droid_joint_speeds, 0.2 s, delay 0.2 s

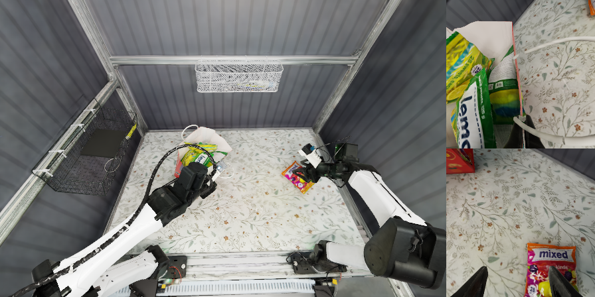R joints -16 78 57 -38 -39 -47, 338 -287 170, 54 51 -66, 68 -73 -1, 64. L joints -43 62 53 -28 -15 23, 277 108 235, 74 -34 -58, -64 -63 -45, 2. Camera -51 62 797, 63 -1 -78, -3 -100 0

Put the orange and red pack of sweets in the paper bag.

[-0.28, 0.21, -0.09, 0.20, -0.03, -0.21, 0.31, 0.00, 0.00, 0.00, 0.00, 0.00, 0.00, 1.00]
